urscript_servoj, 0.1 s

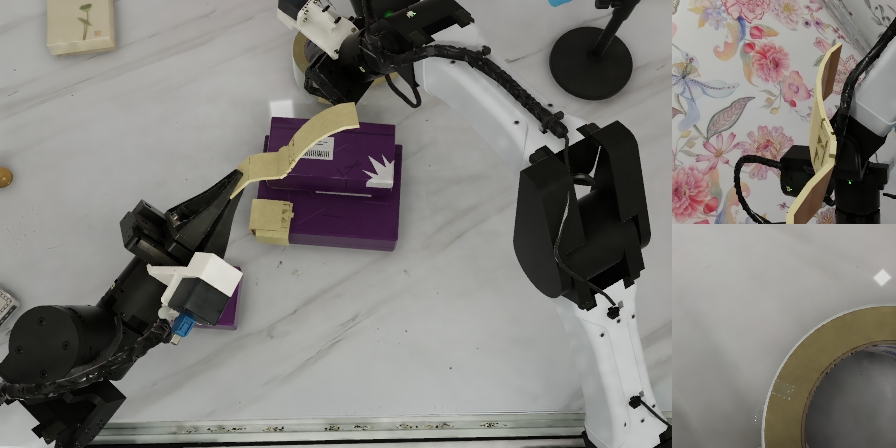R joints 28 137 119 -41 -15 -22, 501 6 70, 32 46 -83, 81 -58 -1, 53. L joints -42 54 16 56 0 41, 242 85 301, 70 -64 31, -36 -69 -63, 1. Camera -1 5 851, 35 -1 -94, -2 -100 0
servoj([0.4886, 2.3880, 2.0739, -0.7089, -0.2540, -0.3864]) # right
rq_move(114) # right
servoj([-0.7369, 0.9358, 0.2855, 0.9713, 0.0039, 0.7084]) # left
rq_move(251) # left

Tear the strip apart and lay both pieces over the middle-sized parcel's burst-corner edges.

servoj([0.4635, 2.2635, 2.0162, -0.7312, -0.3718, -0.1842]) # right
servoj([-0.7369, 0.9358, 0.2855, 0.9703, 0.0039, 0.7084]) # left
rq_move(255) # left
